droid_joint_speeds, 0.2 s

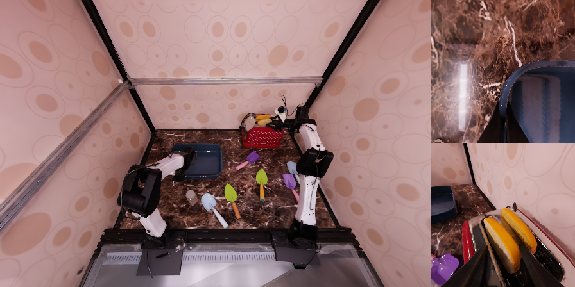R joints -8 148 146 -43 -60 -46, 622 -301 208, 54 76 -35, 83 -55 8, 48. L joints -15 102 62 -51 -27 -108, 308 297 56, 11 43 -90, 99 1 12, 4. Camera -54 64 798, 64 -1 -77, -1 -100 0

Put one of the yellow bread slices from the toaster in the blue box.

[0.02, -0.04, -0.09, 0.04, -0.01, -0.01, 0.52, 0.00, 0.00, 0.00, 0.00, 0.00, 0.00, 1.00]
